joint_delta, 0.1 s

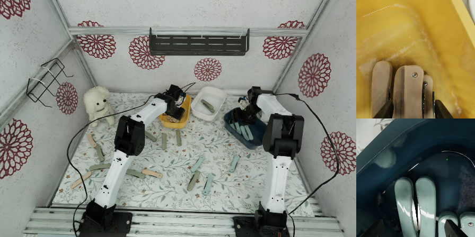R joints -5 135 114 -66 -15 -3, 487 -296 45, 15 24 -96, 2 -97 -24, 69. L joints -25 150 134 -47 0 5, 551 35 32, 42 -24 -88, -51 -86 -1, 46. Camera -102 6 792, 63 3 -77, 3 -100 -1

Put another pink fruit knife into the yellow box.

R500498508487504499501 L500494512482500500501
